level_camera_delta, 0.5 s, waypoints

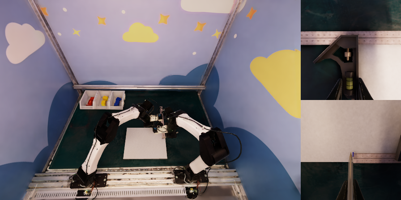R 142 816 402, -9 100 0, -1 -1 100, 7. L 43 860 510, 51 86 1, 2 0 -100, 27. Camera 891, 2 74 67, 100 -3 0

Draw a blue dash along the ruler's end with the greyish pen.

R501511501500500501493 L500500500500500500473
